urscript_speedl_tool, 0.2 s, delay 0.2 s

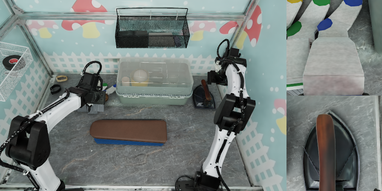R 406 705 636, 3 92 39, 100 0 -8, 67. L -224 734 545, 4 82 57, 100 1 -8, 55. Camera 871, 1 79 61, 100 -2 0

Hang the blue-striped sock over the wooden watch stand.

speedl(in_tool([0.000, 0.000, 0.000, 0.00, 0.00, 0.00]), a=5) # right
rq_move(75) # right
speedl(in_tool([-0.030, -0.001, 0.039, 0.00, 0.02, 0.01]), a=5) # left
rq_move(217) # left
